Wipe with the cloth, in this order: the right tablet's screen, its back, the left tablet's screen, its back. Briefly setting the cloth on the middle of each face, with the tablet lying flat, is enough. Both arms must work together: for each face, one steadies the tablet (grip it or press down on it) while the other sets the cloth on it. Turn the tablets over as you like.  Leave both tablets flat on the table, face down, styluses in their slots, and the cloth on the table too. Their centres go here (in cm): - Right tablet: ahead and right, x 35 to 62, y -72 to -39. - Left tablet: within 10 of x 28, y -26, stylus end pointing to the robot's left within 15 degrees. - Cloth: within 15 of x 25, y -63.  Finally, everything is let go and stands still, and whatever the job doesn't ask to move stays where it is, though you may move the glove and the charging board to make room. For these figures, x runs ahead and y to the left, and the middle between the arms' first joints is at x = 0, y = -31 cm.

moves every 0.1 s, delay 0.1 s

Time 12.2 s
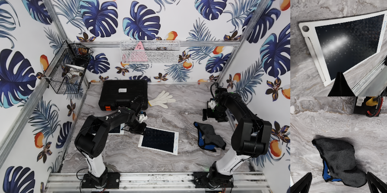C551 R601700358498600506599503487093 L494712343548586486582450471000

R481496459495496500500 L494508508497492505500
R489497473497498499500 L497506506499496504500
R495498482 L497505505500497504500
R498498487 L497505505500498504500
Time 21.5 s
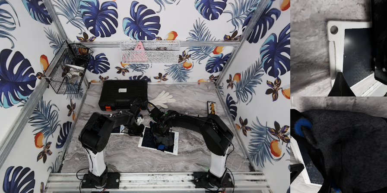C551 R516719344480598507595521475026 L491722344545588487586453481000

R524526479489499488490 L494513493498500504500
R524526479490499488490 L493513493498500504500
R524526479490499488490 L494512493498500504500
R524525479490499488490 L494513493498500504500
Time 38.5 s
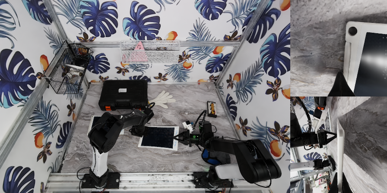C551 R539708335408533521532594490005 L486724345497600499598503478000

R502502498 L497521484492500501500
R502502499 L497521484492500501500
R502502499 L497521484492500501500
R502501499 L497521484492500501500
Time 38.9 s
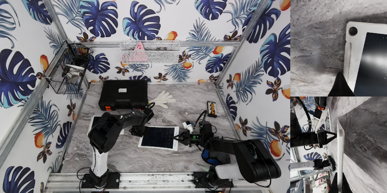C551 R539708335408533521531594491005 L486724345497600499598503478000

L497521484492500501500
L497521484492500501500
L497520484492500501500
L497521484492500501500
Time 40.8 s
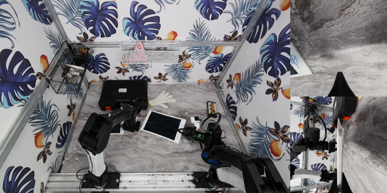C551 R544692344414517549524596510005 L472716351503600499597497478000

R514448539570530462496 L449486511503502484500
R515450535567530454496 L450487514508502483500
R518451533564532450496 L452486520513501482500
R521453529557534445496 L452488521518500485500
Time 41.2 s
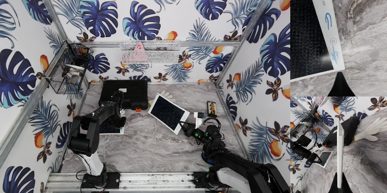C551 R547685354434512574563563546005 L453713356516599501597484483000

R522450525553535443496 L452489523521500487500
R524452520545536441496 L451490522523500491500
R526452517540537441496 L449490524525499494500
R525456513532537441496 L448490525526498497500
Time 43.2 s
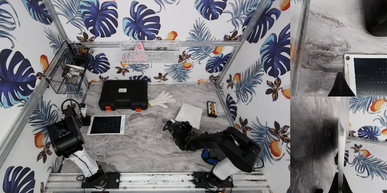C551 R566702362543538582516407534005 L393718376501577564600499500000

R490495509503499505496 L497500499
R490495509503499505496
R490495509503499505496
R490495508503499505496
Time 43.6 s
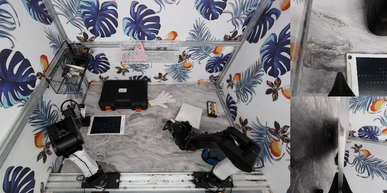C551 R566702362543538582517407534005 L392718375500577564600499500000

R492496506503499504496
R494496504503499503496
R497496502503500502496
R499496502
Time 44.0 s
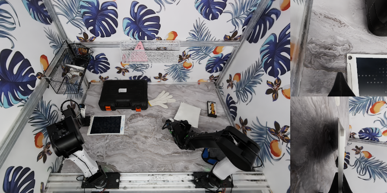C551 R564702364540539583520408534005 L392718375500576565600500500000

R500496501
R501497501
R501497500
R502498500
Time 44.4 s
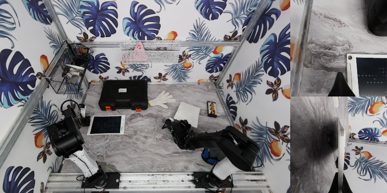C551 R563701365540538583521408533005 L392718375500576565600500500000

R502498500
R502498500
R502499499
R501499499
R501499499
hold
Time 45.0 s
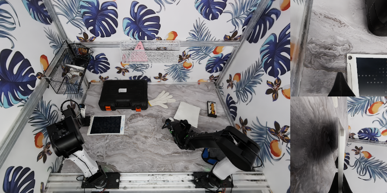C551 R563701365540538583521408532005 L392718375500576565600500500000

hold
hold
hold
hold
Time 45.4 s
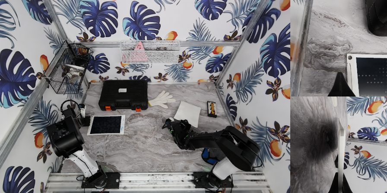C551 R564701365541537583520407532005 L392718375500576565600500500000

hold
R501502500498500501514 L497505498501500501500
R501503501497500501507 L493510497502499501500
R501507502496500503523 L493513497
R500511502494499505515 L494513500
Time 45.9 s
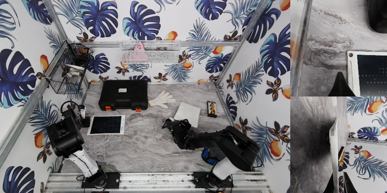C551 R564700365541537583521407531017 L391720374499577564600500501000

R500519501492499507527 L498511503502501501500
R498526499489498508518 L499509504
R495533496487498509519 L501513498498500499500
R494537494485498510511 L504519492495500497500
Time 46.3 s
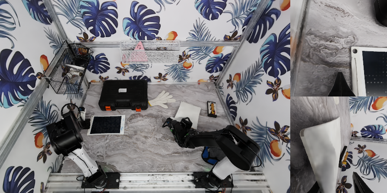C551 R565703365541542581526410534048 L390724373499577564600500502000

R496538491484499510510 L508515493496500497500
R497538490483500511500 L512511495497500497500
R497533484481501512500 L515509496498500497500
R496528479480502513500 L516507496498500497500
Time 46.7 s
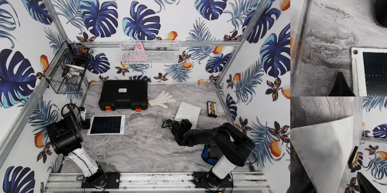C551 R565712364538554575534416543060 L390724373498576565600501502000

R494521475481502513500 L524507494498500497500
R493515472482503513500 L531507492497500497500
R492510468483504513505 L535507491497500497500
R492506466483506514505 L534507490496499496500
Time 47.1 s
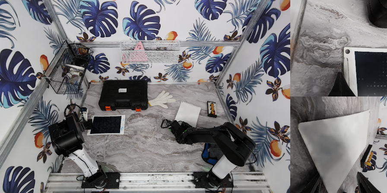C551 R565717360536566566542425551060 L394724373498575566600501502000

R491501459481509516508 L533506490496499496500
R493498452479512517506 L533507489496499496500
R489488446477517523512 L533507489496499497500
R485480441476522528510 L532507489497498497500
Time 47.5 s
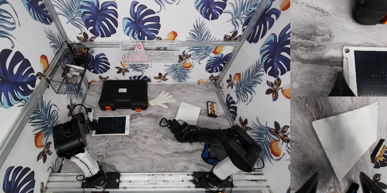C551 R562714353530578555560440553072 L404724371498575566600501501000

R502474440475529533510 L532507490497498497500
R521473439474533536506 L532507489496498497500
R547479442473534532506 L531507489496498497500
R557483446474532528500 L531507488496498497500
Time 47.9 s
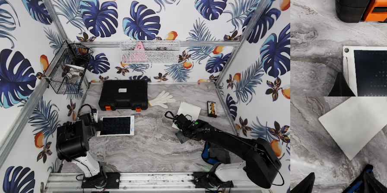C551 R564703343513591539589471537084 L412724370498575566600502502000

R559492449474532523500 L530507488496498497500
R555497450474532522500 L530507488496498497500
R547500457476531518506 L530507488496498497500
R539499463479529516506 L529507488496498497500
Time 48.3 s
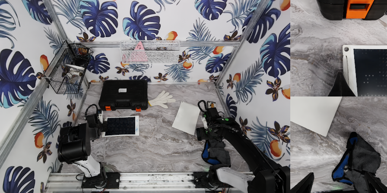C551 R590699332508598520600494493087 L421724368498575566600502502000

R525500473483521513505 L529507488496498497500
R516502481486516511500 L528507487496498498500
R501502486491507509500 L529507487496498498500
R492501489494501509500 L528507487496498498500
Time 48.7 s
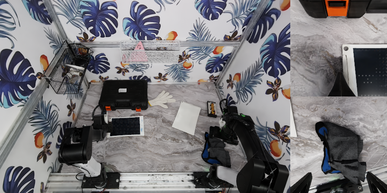C551 R604698327506600507594497465093 L428724367498575566600501502000

R487501490496499508500 L528506487496498498500
R487501491496498508500 L527506487497498498500
R486500491496498508500 L527506487497498498500
R486501491496498508500 L526506487497497498500
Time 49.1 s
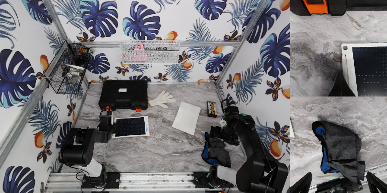C551 R605698326505600504593497463093 L438724366498575566600501501000

R488500493497498507500 L526507486495498499500
R492500495498499505500 L527509484494499499500
R495500497499499503500 L522505483493500500500
R498500499 L517502483492500500500
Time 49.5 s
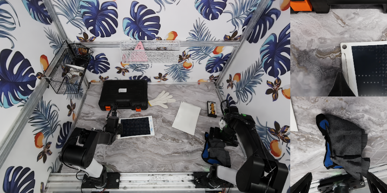C551 R602699324499600502593501464093 L446724364498575566600502501000

L508487490495499500500
L503473500499499499500
L502473505
L503479508503499499500
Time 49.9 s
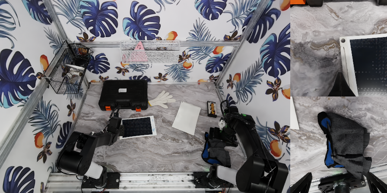C551 R601699324498600501593502464093 L449721360498578563600502500000

L503490505
L502495503
L502493505
L502492507503499499500
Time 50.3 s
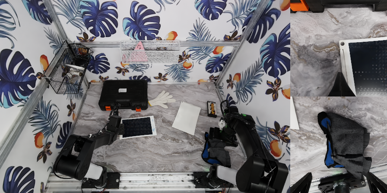C551 R601699324498600501593502464093 L449719360498578563600502500000

L502491507503499499500
L502492507503499499500
L501494504
L500497502
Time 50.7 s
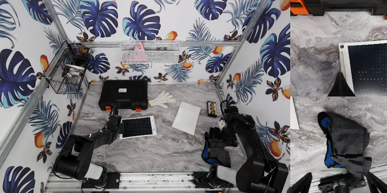C551 R601699324498600501593502464093 L449718362498577564600501501000

L500498501
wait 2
L513496494495496494500
L525494488490491488500
L549488490487489481500
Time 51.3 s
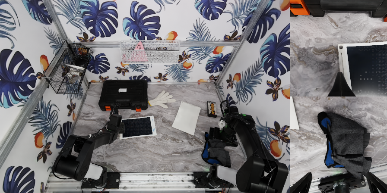C551 R601699324498600501593502464093 L452716362499577563600499503000

L562487492485487478500
R504505501498504490500 L571496492482486478500
R509509502497508481500 L573509490478486479500
R504518504495507473500 L571520485474486482500
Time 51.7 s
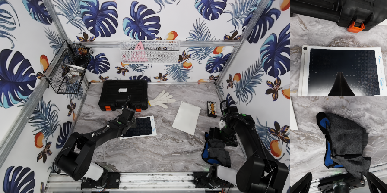C551 R602699324502600501593499464093 L475706364513580559597477510000

R500527503493507470500 L570521484472486485500
R497536501493504476500 L570518485472485488500
R499538500496503484500 L569517485472485490500
R503535499499503491500 L567518483471484494500
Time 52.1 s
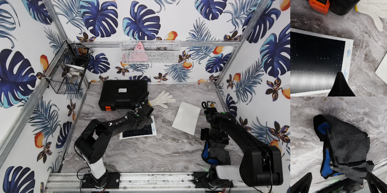C551 R599706326524597494591475467093 L502707364523587545590463525000

R503531500501502495500 L563521481470484497500
R502530498501501497500 L562522483472485500500
R502530496499500497500 L561523484474485502500
R501523492498500498500 L550529486478488503500
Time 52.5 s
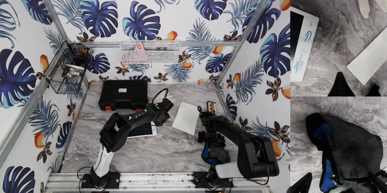C551 R599716326528596493589471466093 L529706366528591531581461543000

R501516491497500498500 L540537488481491504500
R500511492498501499500 L522541489485494505500
R498509492498501500500 L514541492488496506500
R498508491497501500460 L502534491490498506500
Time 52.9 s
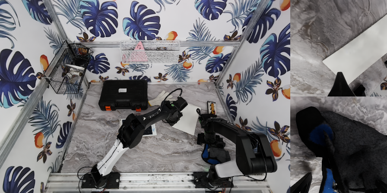C551 R599720325528596492589471466093 L547710367529593524576463553000

R498507492497501500460 L498526491492499505500
R498507492497500500460 L493522489493500505500
R499507491497500500460 L493520490494501505500
R498510489497500501460 L493520491494501505500
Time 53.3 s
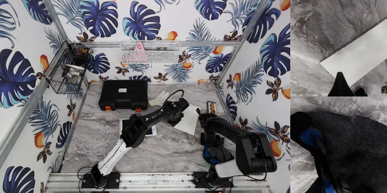C551 R600719325530595492588469465043 L549712367528593522575464555000

R494512489496500503465 L493520491494501505500
R494512489496500503465 L494519492494501504500
R494512489496500503465 L495516494496501503500
R494512489496500503490 L497509496497500502500
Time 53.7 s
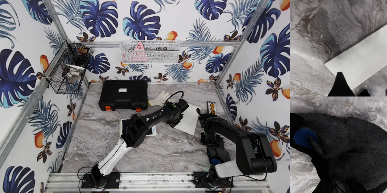C551 R600719326531595492588468465036 L548716365525595518577469556000

R494512489496500503490 L498503499
R494512489496500503490
R494512489496500503490
R494512489496500503490
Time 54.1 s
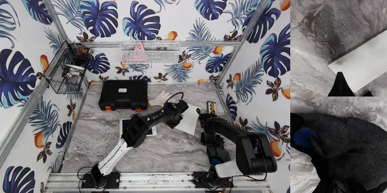C551 R600719326531595492588468465036 L547717364524596516577471557000

R494512489496500503490 L501498502
R494511489496500503490 L501499502
R494511489496500503490 L501499502
R494512489496500503490
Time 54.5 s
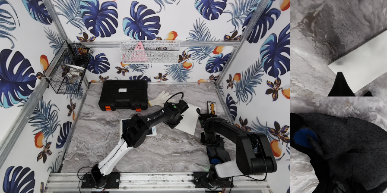C551 R600719326531595492588468465036 L547717364524596516577471557000

R494512489496500503490
R494511489496500503490
R494512489496500503490
R494512489496500503490
R494512489496500503490
R496498482493500502490 L503506500501500499500
R499484474489499501490 L506511500502499499500
R497461479489497502490 L505515499
R496440483490494503490 L502518497
